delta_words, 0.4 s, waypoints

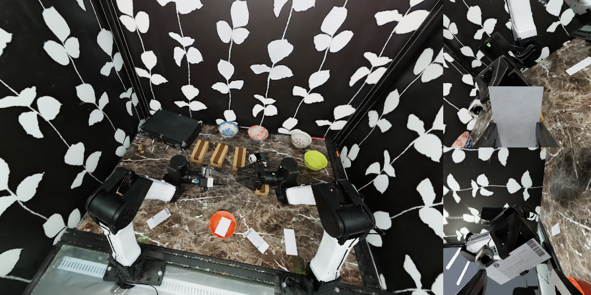R 91 631 382, -100 0 7, 0 100 -3, 61. L 31 625 359, 100 0 -7, -6 61 -79, 40. Camera 797, 2 77 64, 100 -3 0

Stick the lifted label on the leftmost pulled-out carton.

R left 20 up 3 away 14 tipaway 1 close 1 L down 1 tipaway 47 tipright 3 close 12
